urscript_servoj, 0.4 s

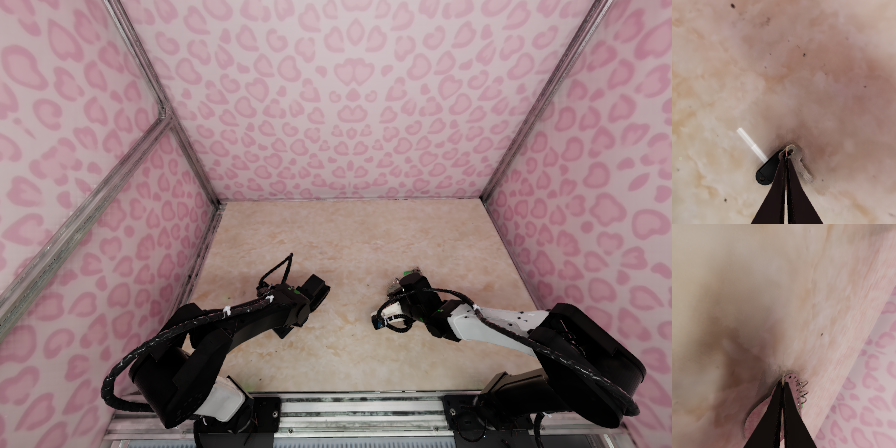R joints 35 87 31 5 4 -85, 288 -114 22, 54 31 -78, 68 39 62, 2. L joints -37 89 44 -44 -27 -85, 232 225 27, 27 37 -89, 75 -66 -4, 2. Camera -49 60 800, 64 0 -77, -1 -100 -1
servoj([0.6108, 1.5244, 0.5367, 0.0923, 0.0703, -1.4908]) # right
rq_move(250) # right
servoj([-0.6453, 1.5596, 0.7593, -0.7618, -0.4736, -1.4840]) # left
rq_move(250) # left

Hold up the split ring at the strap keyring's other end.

servoj([0.5868, 1.3915, 0.6270, -0.1168, 0.0533, -1.5081]) # right
rq_move(255) # right
servoj([-0.6461, 1.5052, 0.8380, -0.8889, -0.4732, -1.4852]) # left
rq_move(255) # left
